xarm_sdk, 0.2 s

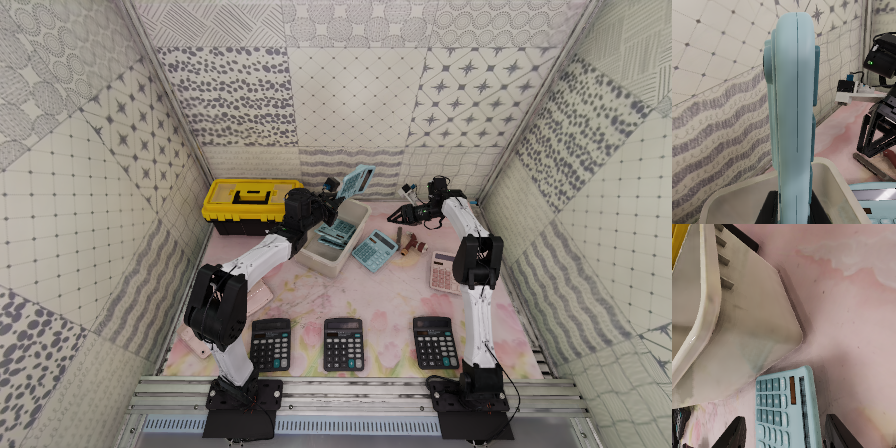R 540 -153 114, 15 83 -54, 45 -55 -70, 49. L 488 50 279, 76 -63 -17, -65 -73 -21, 17. Camera -116 55 883, 64 1 -77, 1 -100 0
right.set_servo_cartesian([540.4, -153.5, 114.1, -127.6, -27.3, 8.9])
right.set_gripper_position(448)
left.set_servo_cartesian([488.5, 50.3, 279.0, -128.8, -74.6, -91.6])
left.set_gripper_position(153)

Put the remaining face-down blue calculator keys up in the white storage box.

right.set_servo_cartesian([528.4, -147.4, 78.0, -125.3, -23.9, 12.3])
right.set_gripper_position(438)
left.set_servo_cartesian([478.0, 58.7, 294.5, -222.4, -68.0, 9.1])
left.set_gripper_position(0)
